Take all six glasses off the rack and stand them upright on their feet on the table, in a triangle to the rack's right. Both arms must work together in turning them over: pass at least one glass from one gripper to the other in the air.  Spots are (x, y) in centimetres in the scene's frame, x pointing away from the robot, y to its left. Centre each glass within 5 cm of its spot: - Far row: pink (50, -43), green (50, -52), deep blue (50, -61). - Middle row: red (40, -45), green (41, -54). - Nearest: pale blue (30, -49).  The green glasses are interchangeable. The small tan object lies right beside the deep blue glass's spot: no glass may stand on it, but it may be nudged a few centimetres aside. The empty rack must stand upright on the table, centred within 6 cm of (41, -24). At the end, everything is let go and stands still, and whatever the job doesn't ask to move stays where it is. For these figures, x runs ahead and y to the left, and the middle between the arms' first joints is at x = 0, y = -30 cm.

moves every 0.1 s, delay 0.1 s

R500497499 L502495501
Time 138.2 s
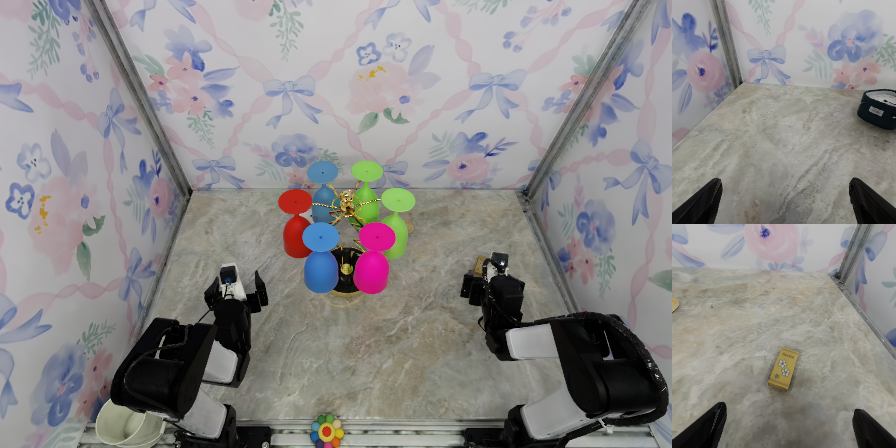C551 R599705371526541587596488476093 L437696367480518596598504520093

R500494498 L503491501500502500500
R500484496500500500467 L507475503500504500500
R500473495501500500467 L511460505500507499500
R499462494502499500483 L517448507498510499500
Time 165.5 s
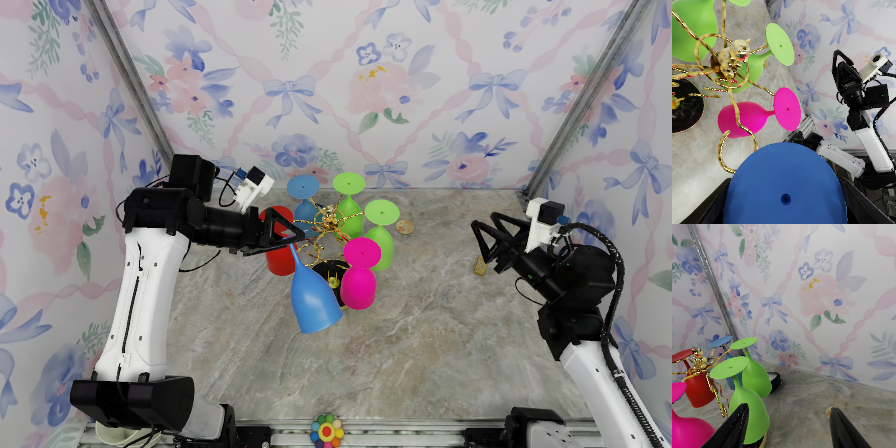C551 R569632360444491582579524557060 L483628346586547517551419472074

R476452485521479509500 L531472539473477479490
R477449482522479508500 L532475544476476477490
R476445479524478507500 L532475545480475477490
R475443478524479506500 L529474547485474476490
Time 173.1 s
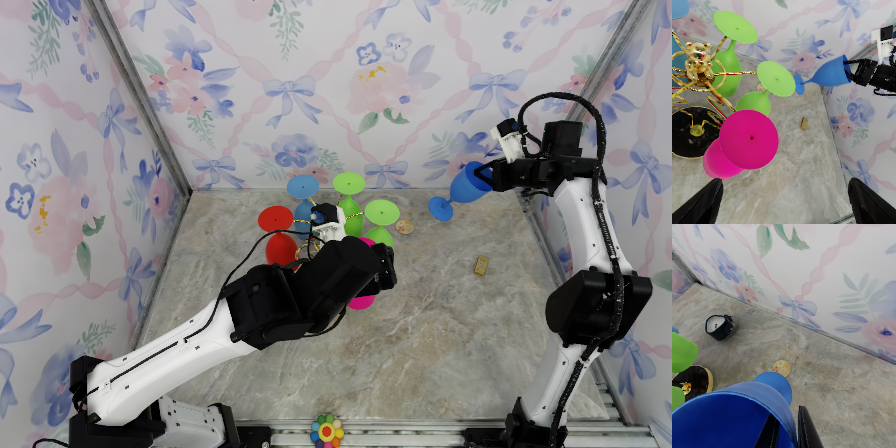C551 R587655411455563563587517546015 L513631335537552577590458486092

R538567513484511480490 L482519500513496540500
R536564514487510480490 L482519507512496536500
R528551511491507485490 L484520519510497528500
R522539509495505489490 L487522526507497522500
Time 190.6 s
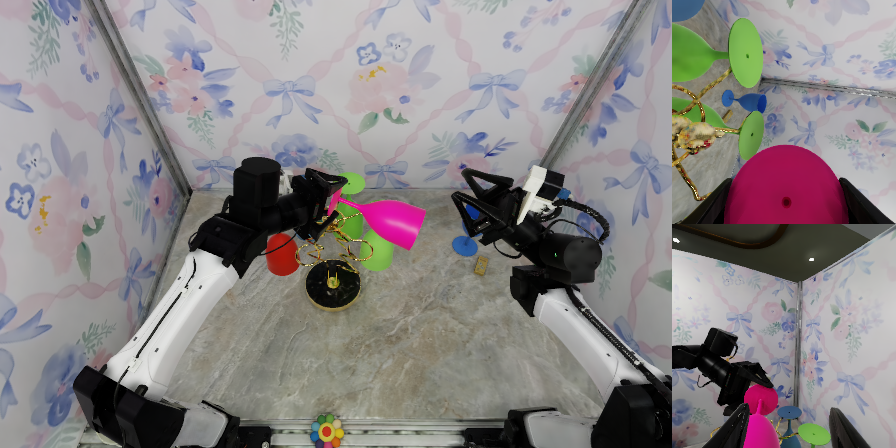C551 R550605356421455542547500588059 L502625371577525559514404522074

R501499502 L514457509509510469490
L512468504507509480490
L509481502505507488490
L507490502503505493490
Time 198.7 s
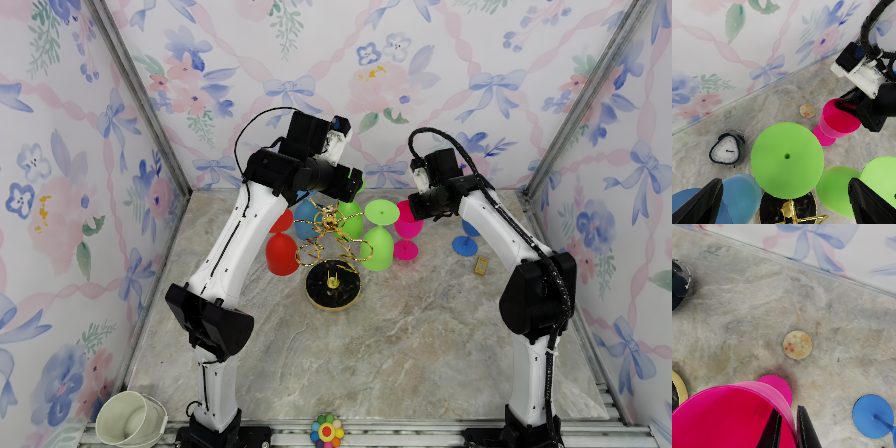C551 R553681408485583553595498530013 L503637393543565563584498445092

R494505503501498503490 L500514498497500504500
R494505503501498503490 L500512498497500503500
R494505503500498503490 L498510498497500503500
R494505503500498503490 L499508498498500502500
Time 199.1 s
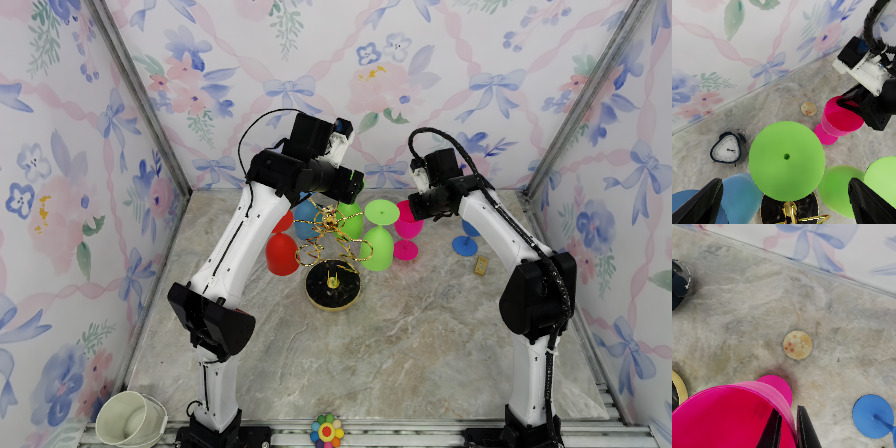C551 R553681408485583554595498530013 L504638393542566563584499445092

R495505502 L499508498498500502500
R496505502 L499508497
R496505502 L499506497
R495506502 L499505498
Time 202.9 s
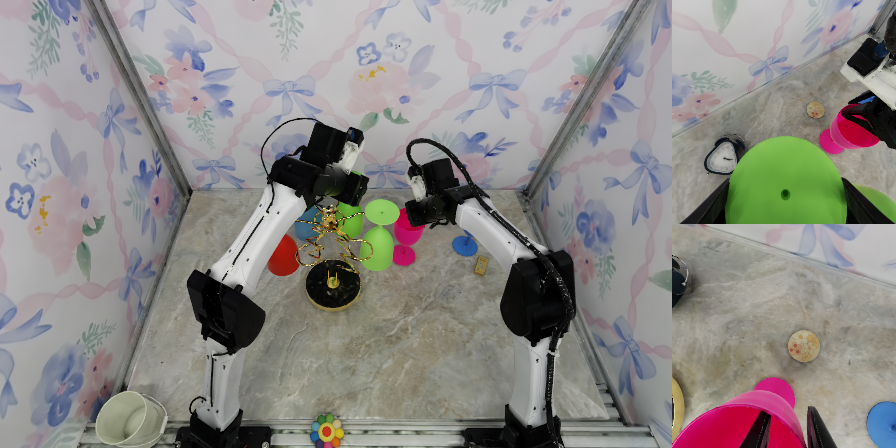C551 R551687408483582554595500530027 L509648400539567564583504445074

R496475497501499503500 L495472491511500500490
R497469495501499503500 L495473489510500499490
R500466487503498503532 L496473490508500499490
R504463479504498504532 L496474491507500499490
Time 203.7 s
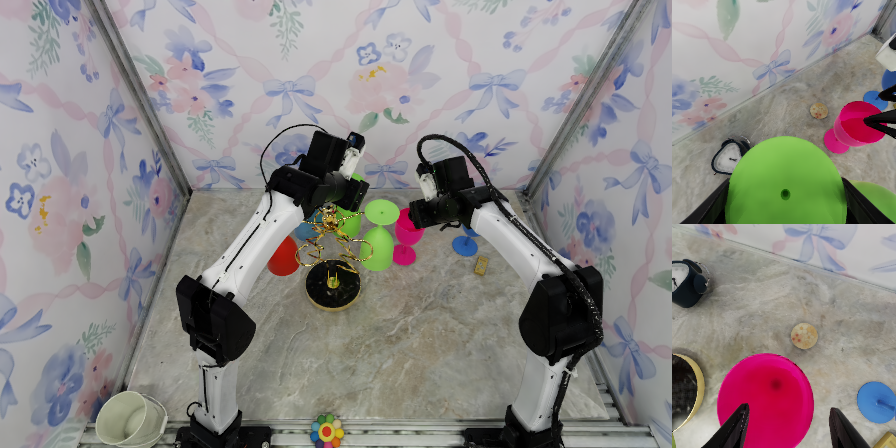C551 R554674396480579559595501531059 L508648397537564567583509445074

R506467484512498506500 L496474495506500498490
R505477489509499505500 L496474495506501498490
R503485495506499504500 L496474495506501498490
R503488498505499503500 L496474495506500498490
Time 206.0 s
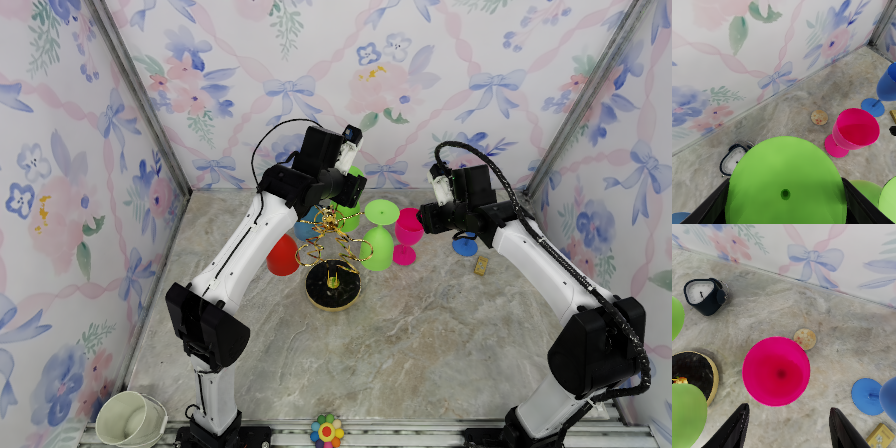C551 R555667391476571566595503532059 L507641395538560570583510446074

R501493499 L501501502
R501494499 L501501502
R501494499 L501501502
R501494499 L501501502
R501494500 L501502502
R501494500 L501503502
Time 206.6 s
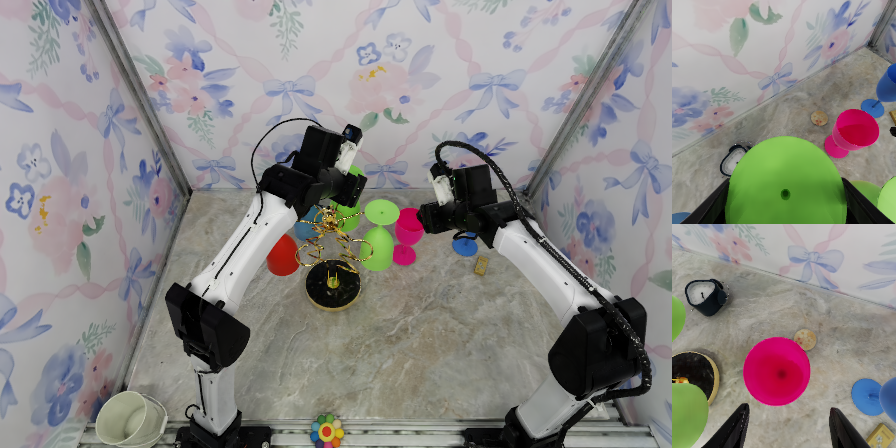C551 R555666391476571566595503532059 L507640396538560570583510446074

R501495500 L501504502
R500496500 L501504502
R500496500 L501504502
R500496500 L501504501
R500496500 L501504499
R500496500 L500505497
R501496500 L499506494
R501498500 L499506491
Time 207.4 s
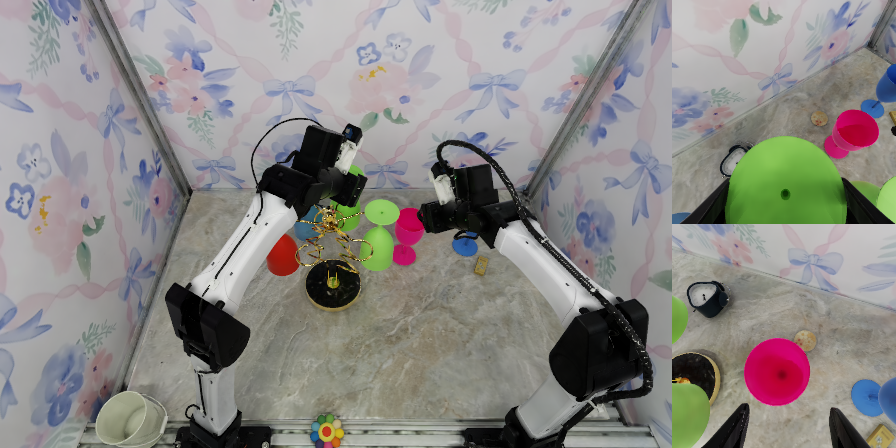C551 R556665391475570567595503532059 L507641396539560570583510446074

L498504488
L497497486
L497492485
L498492485
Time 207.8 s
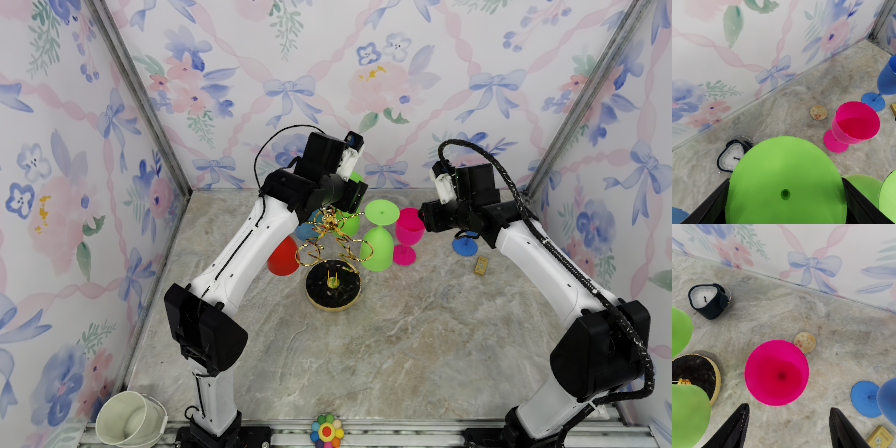C551 R556665391475570567595504532059 L507643393538561569583511445074

L499494485
L500497487
L500500488
L503502492
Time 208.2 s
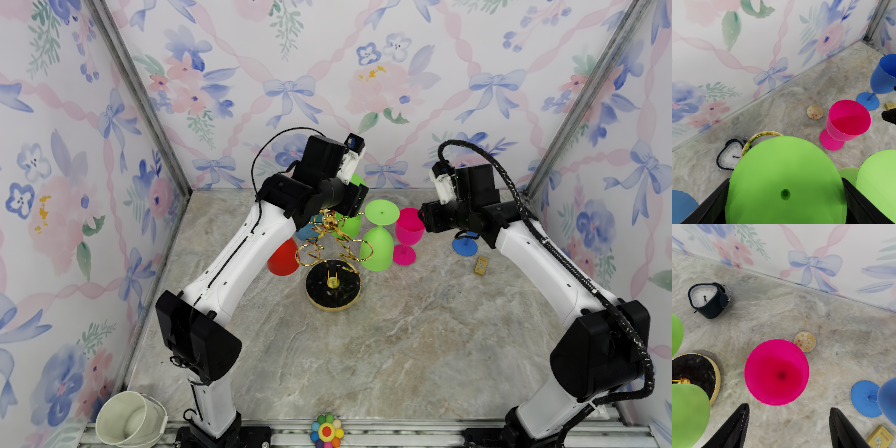C551 R556665391475570567595503532059 L508642389539560570582511444074

L506504495499499500490
L509502497
L511502500
L512501504
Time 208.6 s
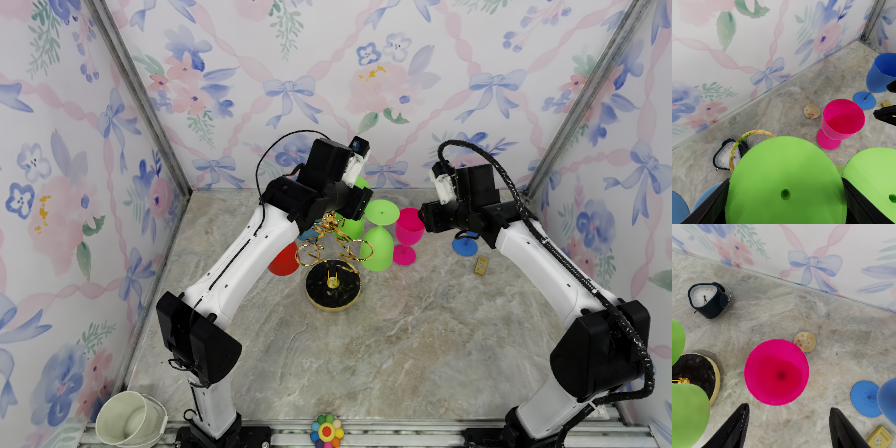C551 R556665391475570567595503532059 L510641388539560570582512444074

L513505508
L512510511497498500490
L512514513496498501490
L508513511496498501490
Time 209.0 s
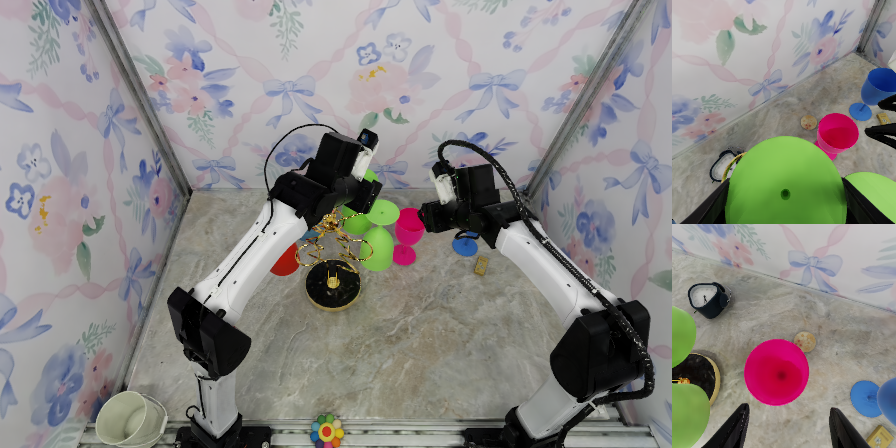C551 R556665391475570567595503532059 L515639391540557571582511444074

L506511509497499501490
L502511503496499501490
L500511501496499502490
L500511500496499502490
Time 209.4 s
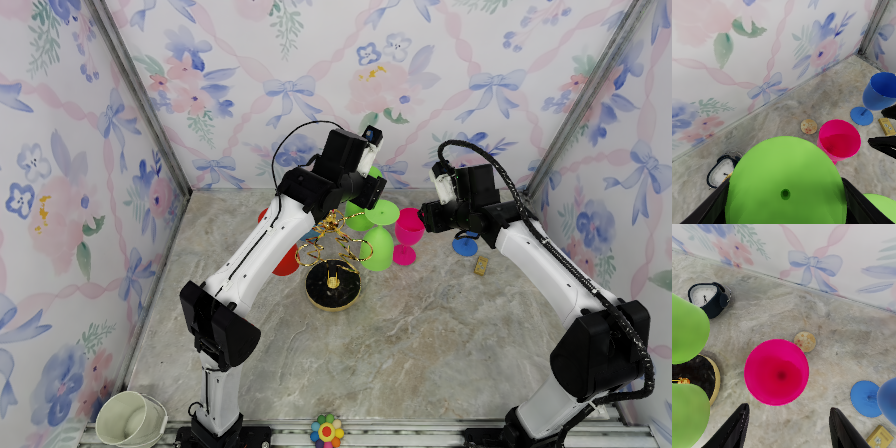C551 R556665391475570567595503532059 L517639393540557572583511445074

L500512500496499502490
L500513500496499502490
L500513500496499502490
L500513500497499501490
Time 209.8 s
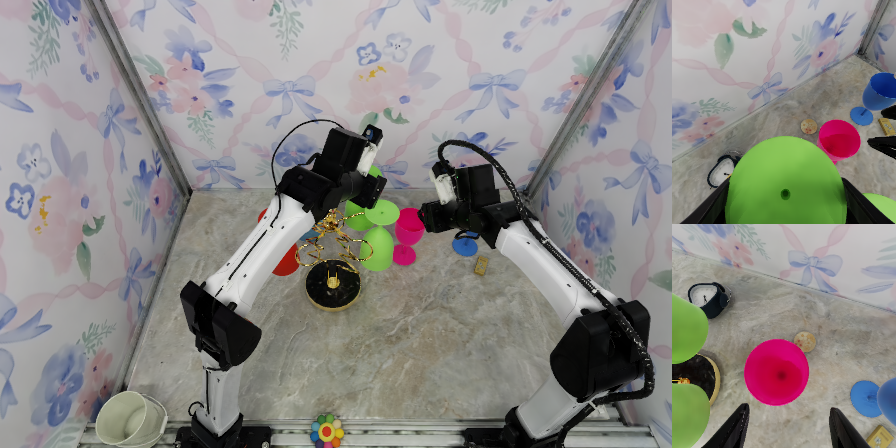C551 R556665391475570567595503532059 L517639393540557572583511445074

L500513500497499501490
L500512500497499501490
L500512500497499501490
L500512500497499501490
L500512500497499501490
L500513500497499501490
L500512500497499501490
L500510500
L501506500
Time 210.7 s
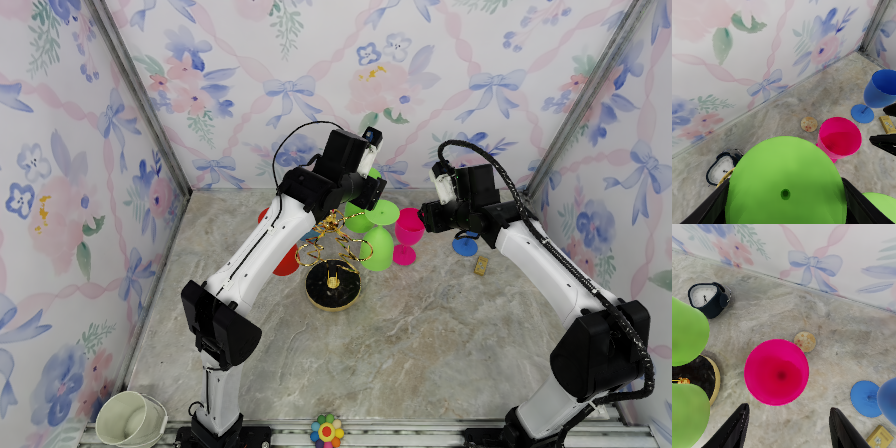C551 R556665391475570567595503532059 L516640393539558571583511445074

L501507500
L501506500
L500507501
L500506501
L500507501
L500506501
L500507501
L500507501
L500506501
R500497498501500502500 L500506501
R499494497503500504500 L500506501
R499485492506499509500 L500506501
R498474489509498514500 L500506501
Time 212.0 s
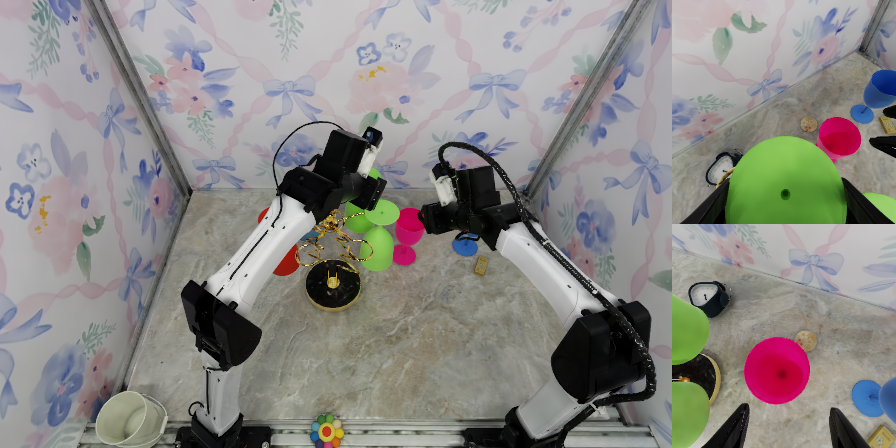C551 R556666390473569567594505533059 L517640393539558571583511445074

R497465487513497518500 L500507501
R495459487515496521500 L500506501
R493458486516494523500 L504502503499500498490
R492457486517493524500 L507498505500500495490
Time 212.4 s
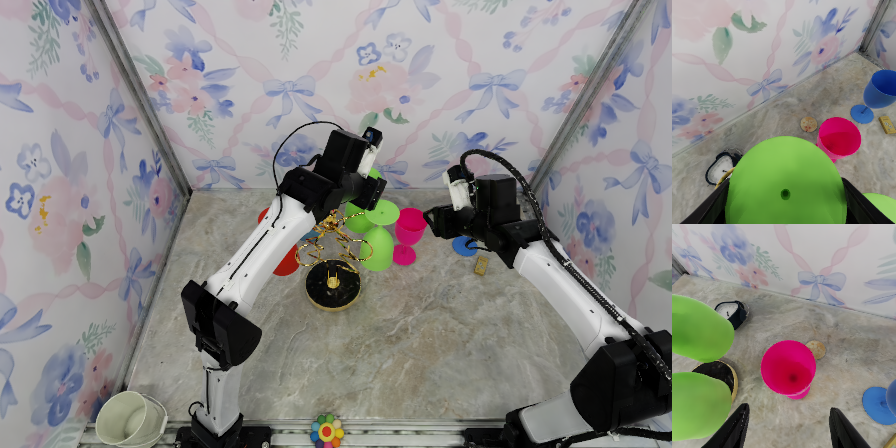C551 R557657384461555574592517536059 L517640393539559571583510445074

R492455485518491524500 L508492511500498489490
R491453484520490524500 L509483516501497483490
R492450482521488523500 L512471517500496474490
R492448480522487522500 L514463517499496468490
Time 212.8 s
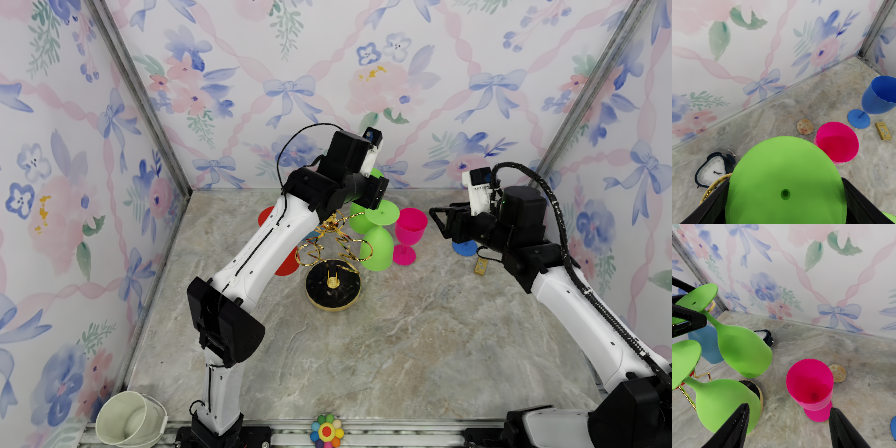C551 R557648379446532578584530545059 L519641396542557570585501448074

R493447479523487520500 L512459513496496464490
R493448478523486518500 L511458508493497462490
R494448476524486516500 L509460501490499462490
R496448474525485515500 L508462497489500463490
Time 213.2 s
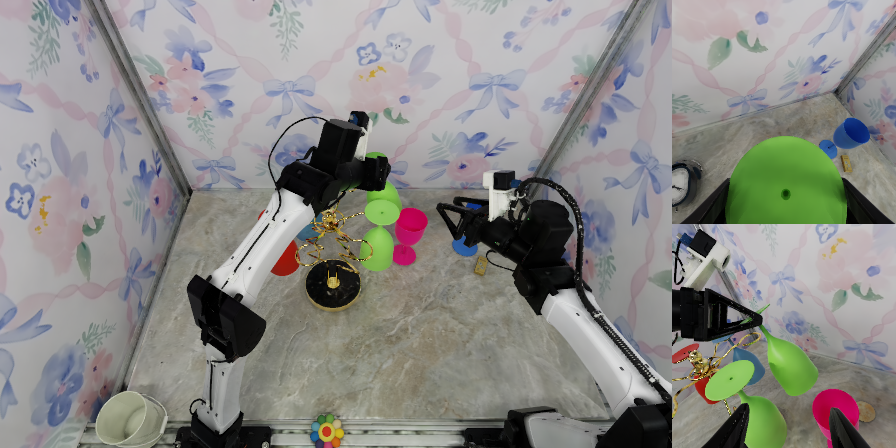C551 R556635373435505575573533561059 L521633400553547571585470456074

R497447470526485514500 L505463492487501463490
R498446467527485513500 L502461488486502462490
R499445465528486511500 L497462481484504462490
R500445463529487510500 L492457475483505462490
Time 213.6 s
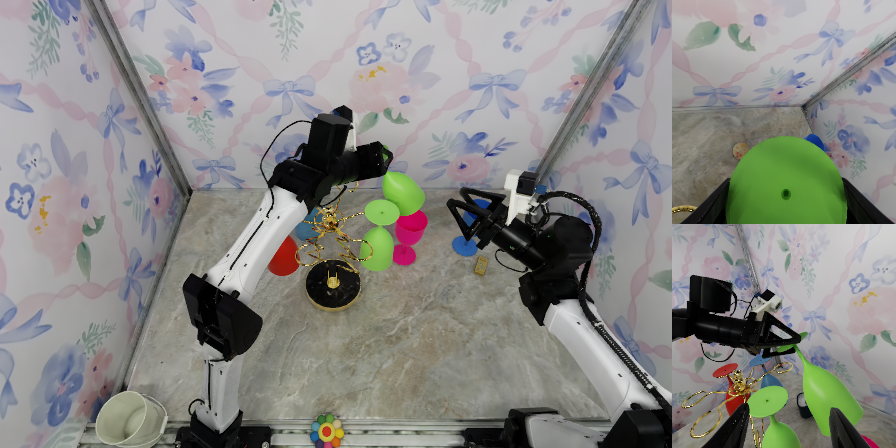C551 R556622365426479564560524577059 L522631400565541565571437468074

R499450465527488509500 L488452468484506462490
R498457469524489508500 L487450464485507464490
R494471481517492506500 L484454459483509465490
R492481493511495504500 L483458457482510465490
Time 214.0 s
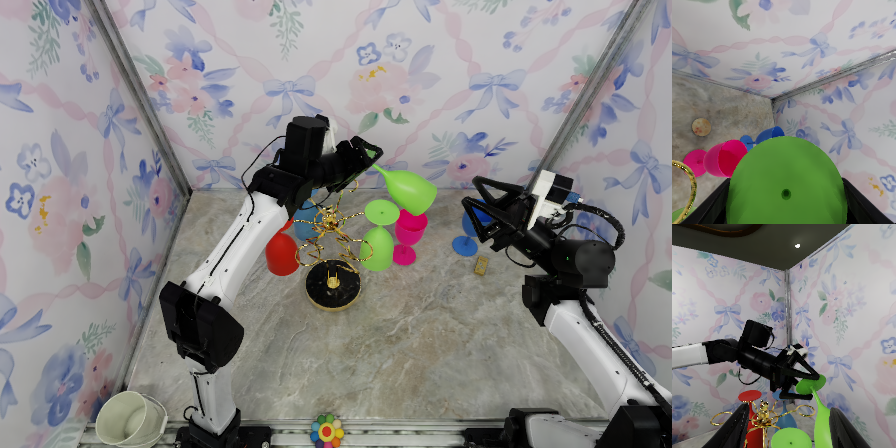C551 R556607354422459547550503587059 L516626394576532557547413485074

R488489504505497503500 L481463454480511466490
R484492510501498503500 L481465452479512466490
R485495513499499503500 L483465451480513468490
R490496515498501503500 L485465451481513470490
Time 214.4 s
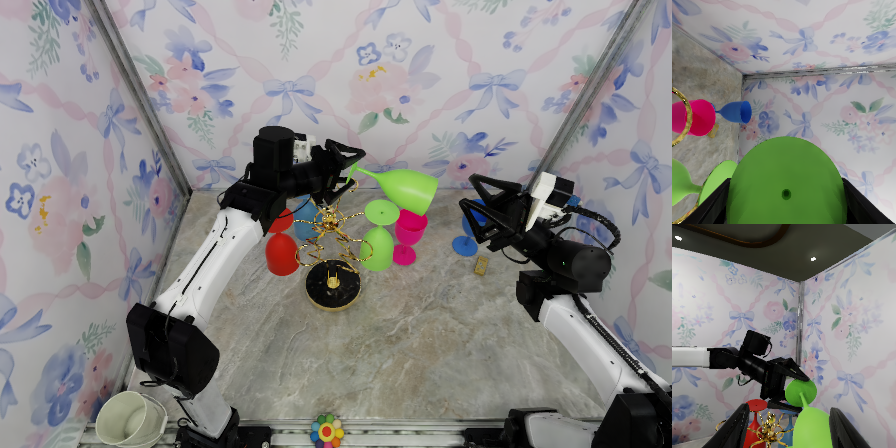C551 R551606352420456540545498589059 L509623384586520548519402508074

R497497516497503503500 L489468457485512475490
R499497516496503503500 L492471463489511480490
R500497516496503503500 L496475474495509487490
R500497516496503503500 L498480481499507492490
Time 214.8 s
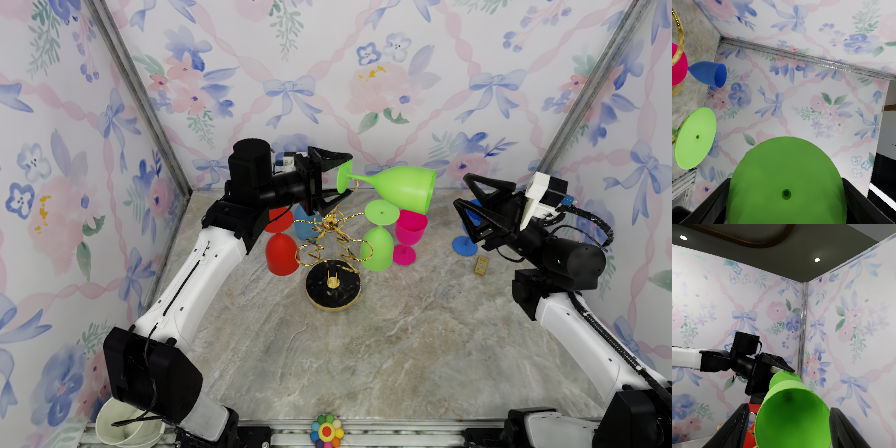C551 R550605352420455539545496589059 L506618375591509540499403524074

R500497516495503504500 L498484486501505495490
R500498516495503504500 L498487487502504497490
R500499516495503504500 L497489488503503498490
R500499516495503503500 L497490489503503498490
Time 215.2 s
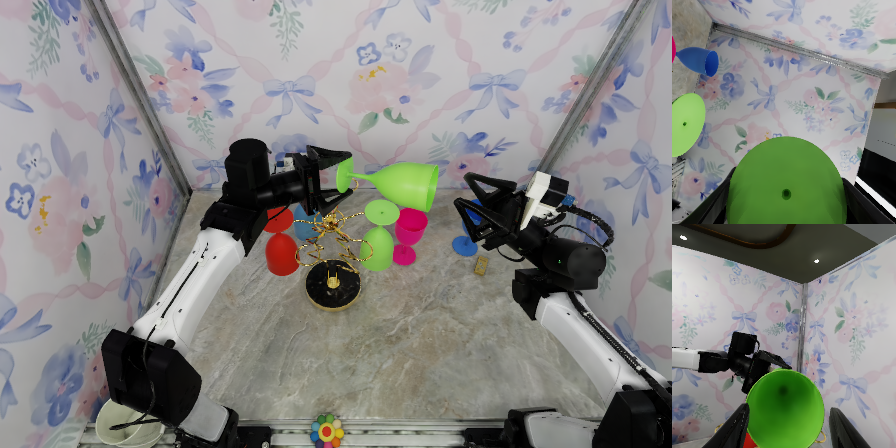C551 R551605352420455539546496589059 L506617375592507538497403526074

R499499516495502503500 L497490489503503499490
R499499515495502503500 L497489489504503499490
R499499516494502503500 L497489489504503499490
R499499515495502503500 L497489489504503499490
R499499515495502503500 L497489489504503499490
R499499515495502503500 L497489489504503499490
R499499515495502503500 L497489489504502499490
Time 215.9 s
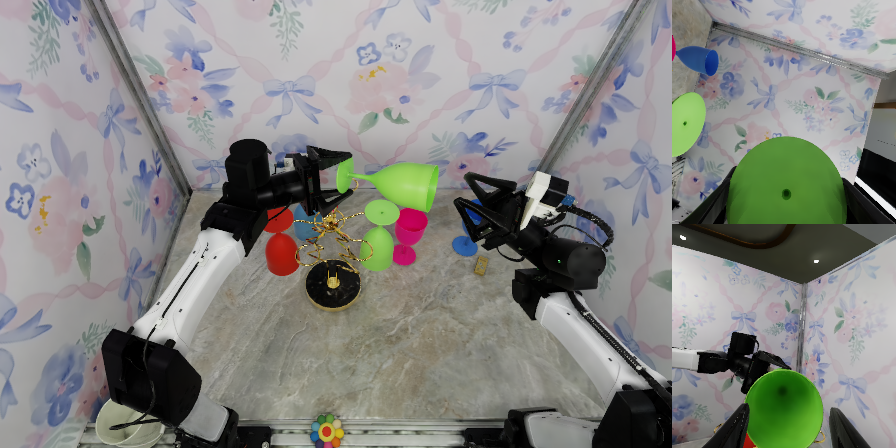C551 R551605352420455540546496589059 L506617375593507537497403526074

R499499515495502503500 L497490490504502499490
R500500514495502503500 L498492492503501499490
R501500510496502502500 L499496496
R501500505 L499499498
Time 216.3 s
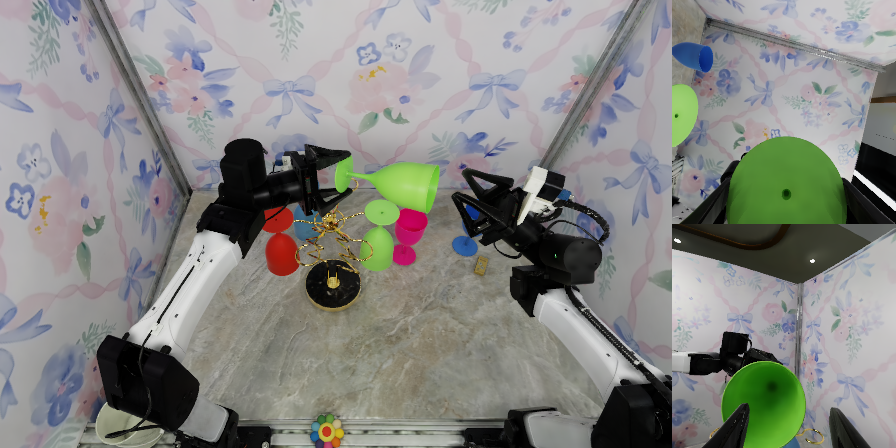C551 R550605356422455542547500588059 L506614373593505537496403523074

R500499502 L499500498
L499500498
L499500498
L499500498
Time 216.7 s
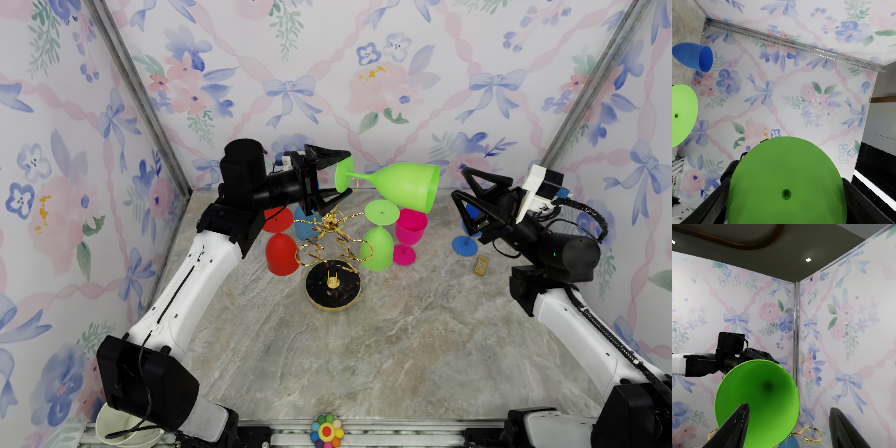C551 R550605356422455543548502588059 L506615373593505537496403523074

R500498499 L499500498
R500498499 L499499498
L499498498
L499497498
R498498501500500500490 L499497498
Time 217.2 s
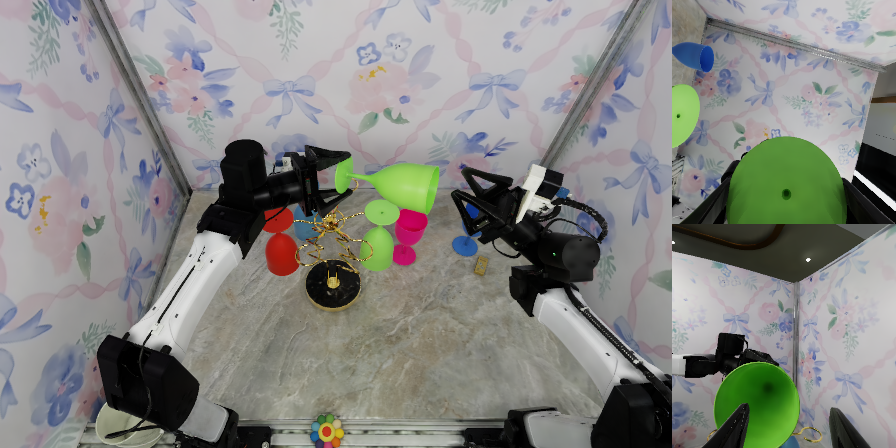C551 R550605356422455543548502588059 L506615373593505536496403524074

R496498502500499500490 L499498498
R490499507500499499494 L499497498
R485501512 L499498498
R481502517498499498490 L499498498
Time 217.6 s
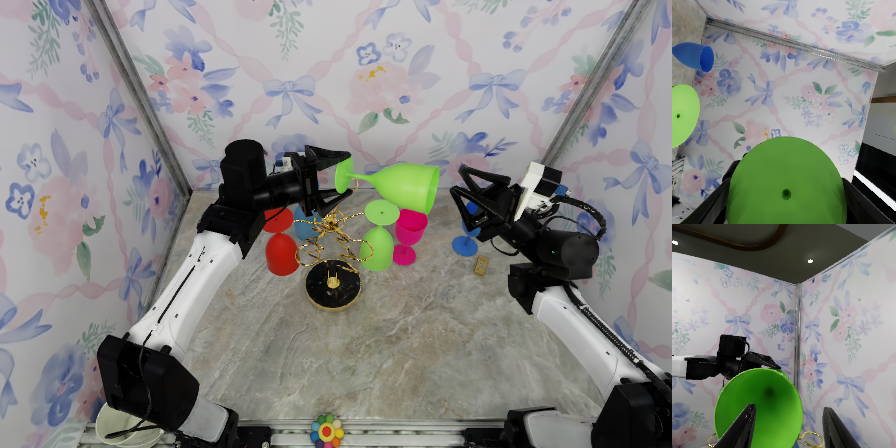C551 R548604357421455542546500589050 L506615373593505536496403524074

R480503518498499498490 L499497498
R481501517498500499495 L499498498
R483500514 L499498498
R485500512 L499497498
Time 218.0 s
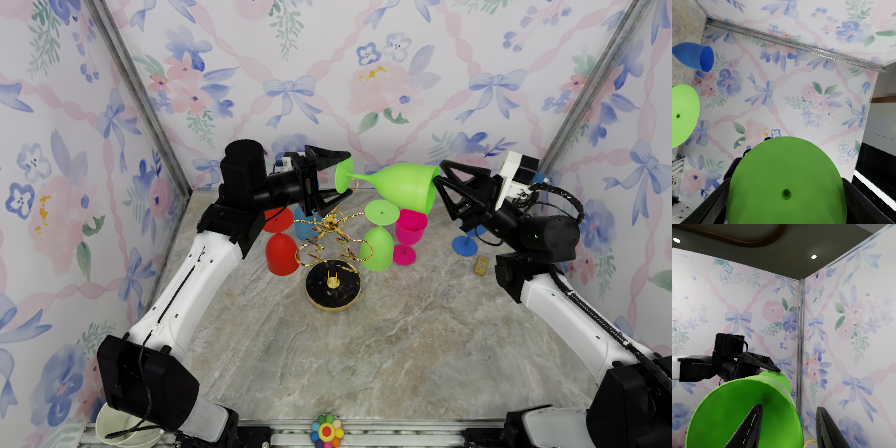C551 R541603362420456541545501590040 L506615373593505536496403524074

R486498511 L499498498
R489499510 L499498498
R492501509 L499498498
R496502507500501499460 L499498498
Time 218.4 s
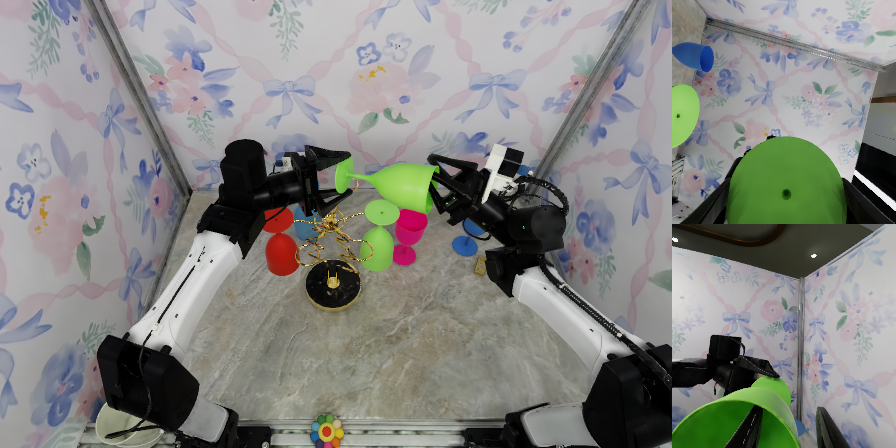C551 R537602364420456541545502589040 L506615373593505536496403524074

R498502504500501499460 L499498498
R500501504499501501481 L500498497
R504499509494502504488 L500494499507500501490
R504499509494502504488 L500494499507500501490
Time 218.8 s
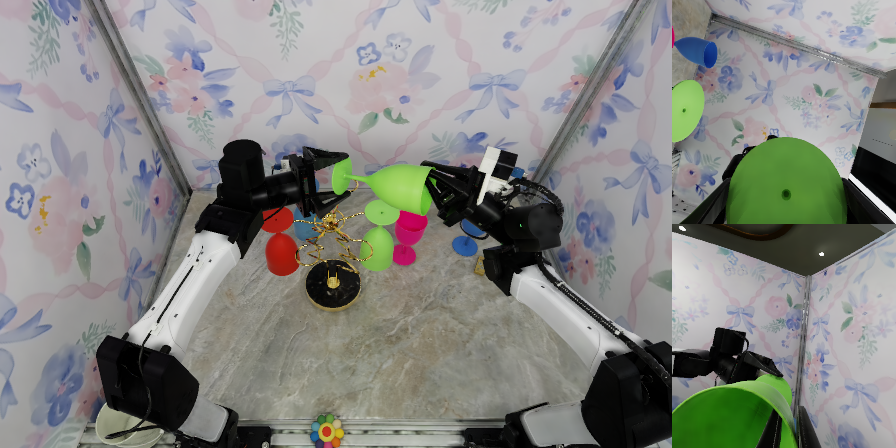C551 R535603363418458538544494590012 L505616373593506536495404529074

R504499509494502504488 L500495500507500501490
R504499509494502504490 L501495499507500501519
R504499509494502504490 L501495499507500501519
R506499506495501504490 L498495498505500501514
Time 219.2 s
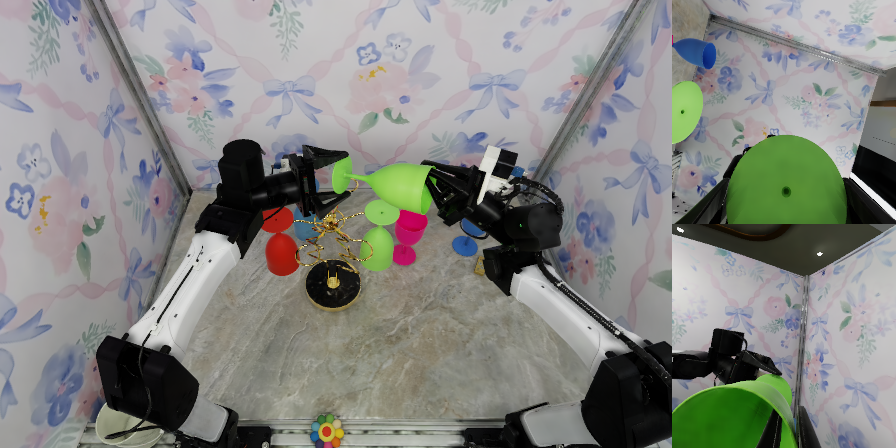C551 R536603365420457541546500589012 L505614372593505536496403524091

R506499499 L495500498
R513497492501500500490 L488502495
R519497488501500499490 L482504493499500501500
R527500489497504498490 L480506493501500505500
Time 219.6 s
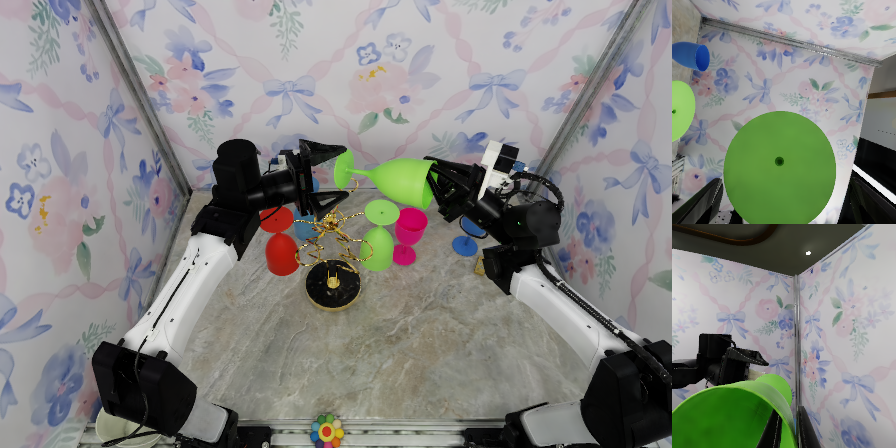C551 R538603367422457545547506588012 L502612371593503536496402520092

R530503489494506498490 L484508492504502508500
R531511495487510498490 L495512494510503514500
R532518505480514498490 L503515496514504519500
R534527515474518498490 L509513498519505523500
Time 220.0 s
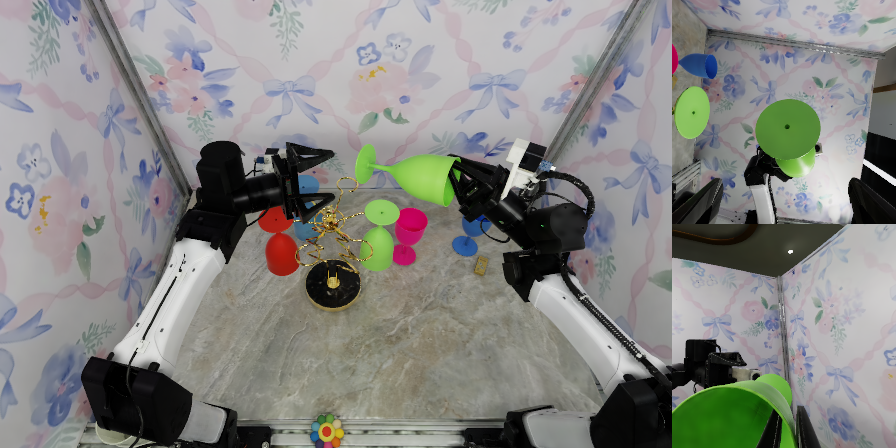C551 R549602366428462558556516581012 L498613368593508536505400508092

R536533520471520497490 L511516501521505525500
R535536520471521496490 L513525505519505527500
R535532518473522495490 L513532508517504529500
R534528512475522493490 L511533508518504530500
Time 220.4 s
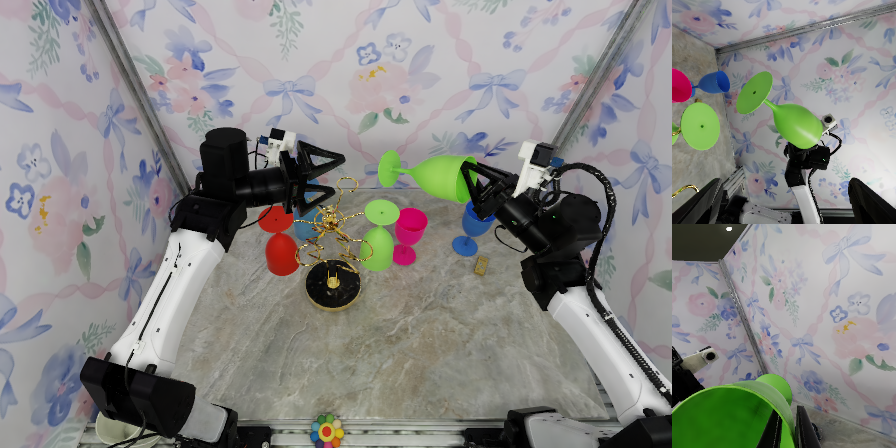C551 R560612374444485582572541556012 L501611367592517534526406479092

R534525509476522492490 L510533507519504531500
R534527506476521490490 L508532505519505531500
R533530505475520488490 L507532505518506530500
R530536506474519486490 L506533506518507531500
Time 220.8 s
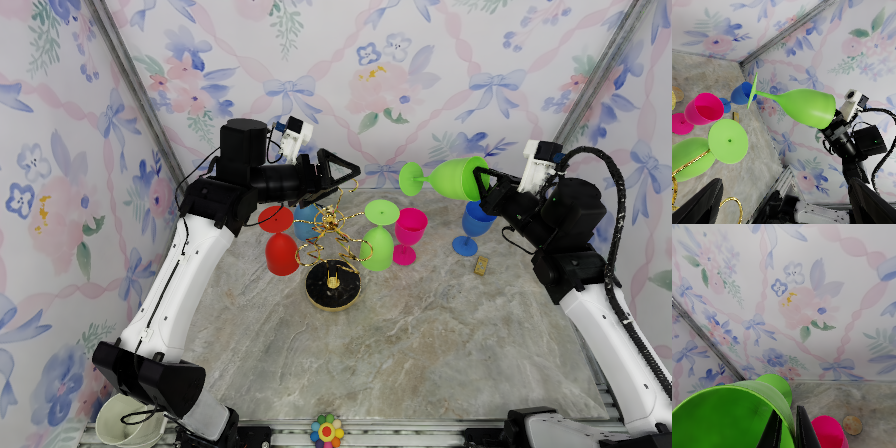C551 R570620378466513593585548524012 L505614367588531536546424454092

R528543508472518485490 L506534505518508532500
R525549507471517484490 L506535505518510532500
R522549505471516484490 L504535504517511532500
R517546504473514484490 L503537504516512532500
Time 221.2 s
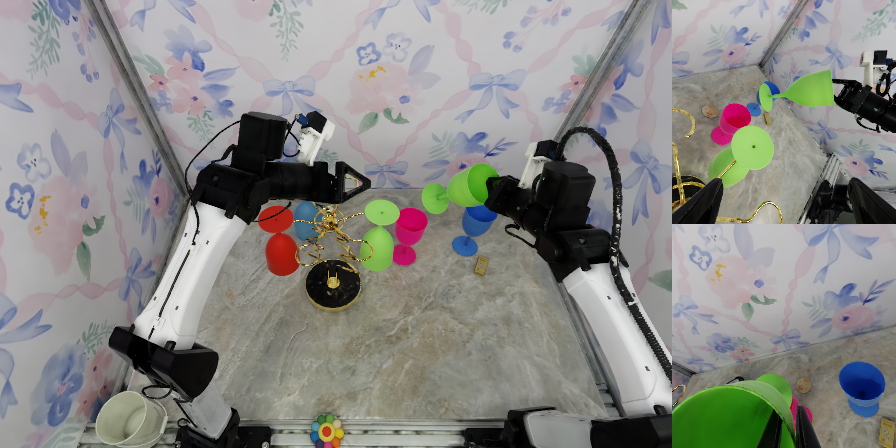C551 R580634381492545589592538489012 L508617368582544537556451433092

R515544504475513484490 L503538503515513532500
R512548508475515486490 L504541502514514532500
R510552511475516488490 L504543502513515532500
R504558517477519492490 L507546504510514528500
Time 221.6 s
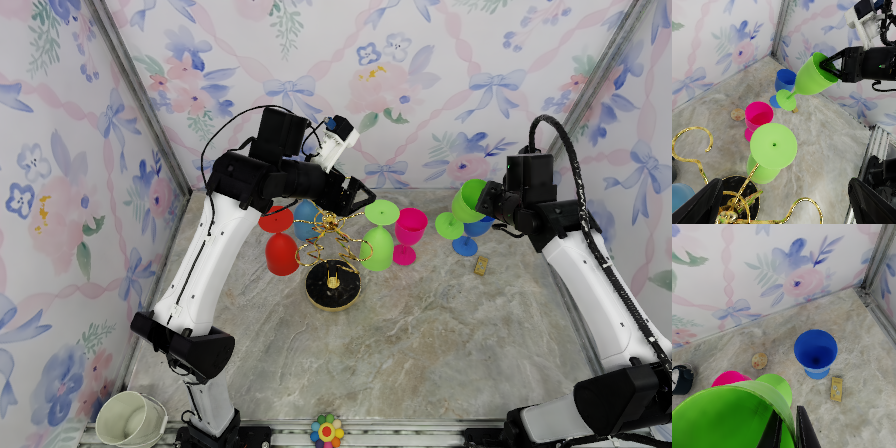C551 R584649385516568572592516464012 L511623369574556537554482418092

R501563520478521494490 L510548507507512524500
R497561521483521497490 L514549509503507518500
R495558520487521499490 L518548512500504513500
R495548514493517501490 L517542512497501509500
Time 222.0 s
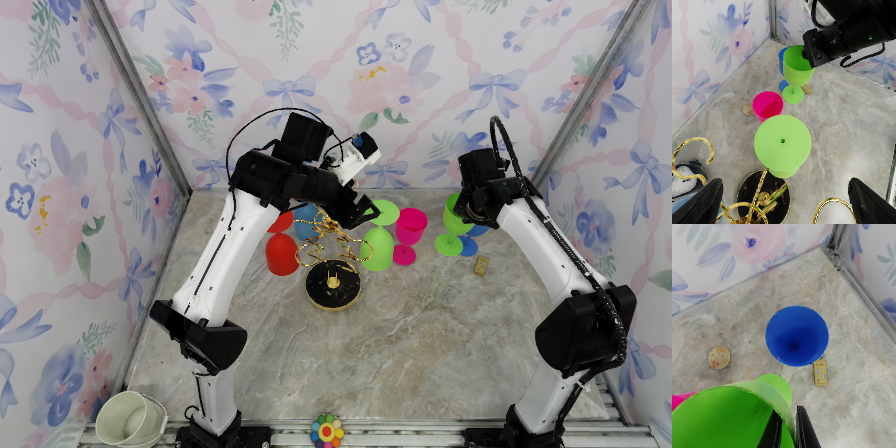C551 R584670393535580549582499443012 L515632369568565534546499411092

R496539510496513502490 L514532513498500506500
R496525505499508502490 L508524511497499504500
R496516503501504503490 L505521508497498504500
R495508502 L504520505496498504500
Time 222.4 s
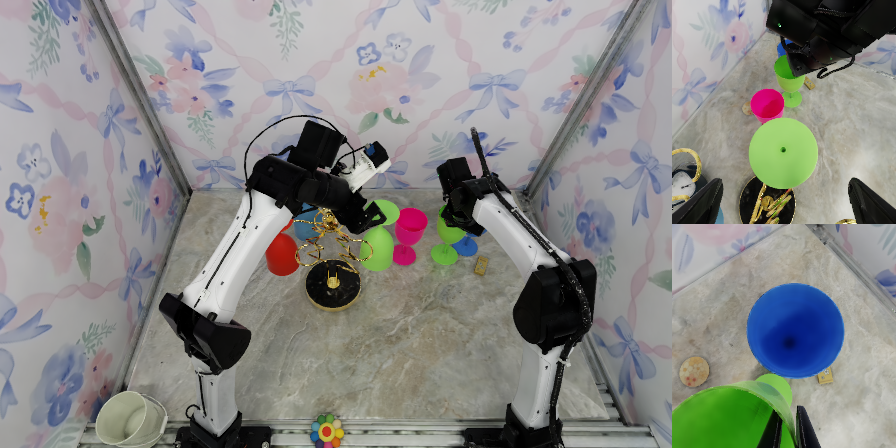C551 R585680395541581541574496433012 L518635372567565535545501411092

R495506502 L503521504495498505500
R495506501500498502490 L502520503495499504500
R495507501499497502490 L502519503495499504500
R494507501499497502490 L502519503495499504500
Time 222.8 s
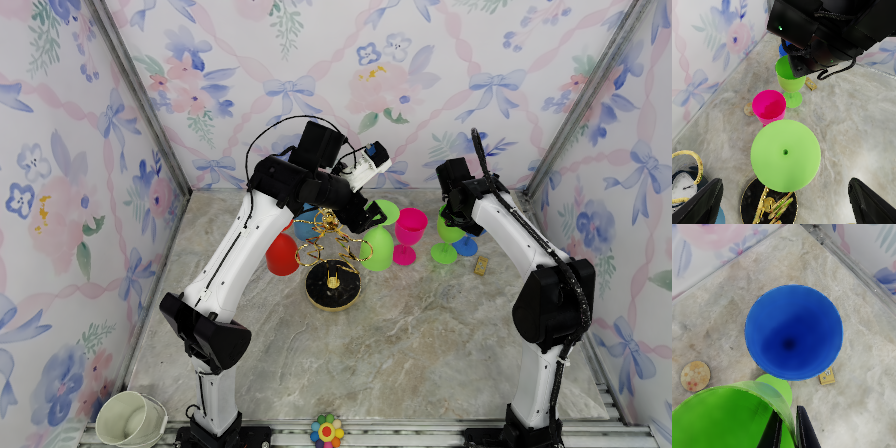C551 R585680395542581541573497432012 L518636372567565536546502411092

R494507501499497502490 L502520503494499504500
R494507501499497502490 L502520503494499504500
R494507501499497502490 L502519503494499504500
R494507501499497502490 L502519503494499504500
R494507500499497502490 L502519502494498504500
R495507500499497502490 L502518502495499504500
R496505500499497502490 L501517502495498504500
R496503500499498502490 L501517502495498504500
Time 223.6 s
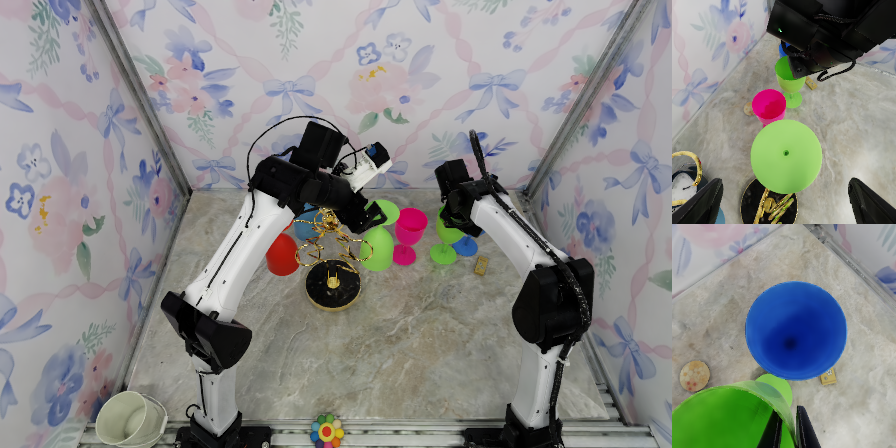C551 R584681395541581541573497432012 L518636372567566535546502411092

R496502500499498502490 L501517502495498504500
R496502500499498502490 L502517502495499504500
R496502500499498502490 L502517501495499503500
R496502500499498502490 L501516501495499503500
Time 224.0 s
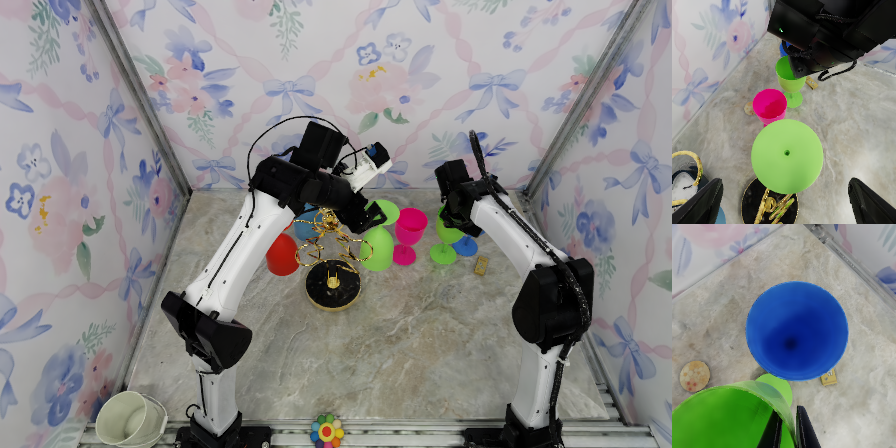C551 R584681395541581542573497432012 L518637373566566535546502411092

R496502500499498502490 L501514500495499503500
R496502500499498502490 L501513500495499503500
R497502500499498502490 L501513500495499503500
R498501500 L501513500495499503500
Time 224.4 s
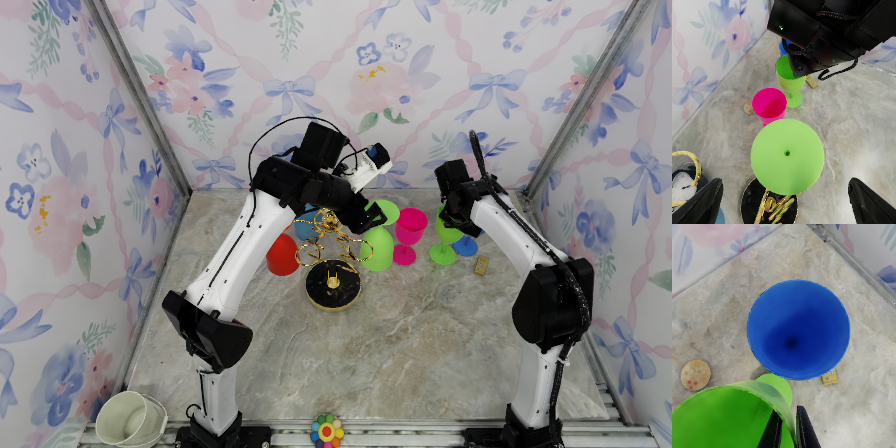C551 R584682395540582542574498433012 L518637373566566535546502411092

L501513500495499503500
L501512500496499503500
L500510500496499502500
L499506499497499501500
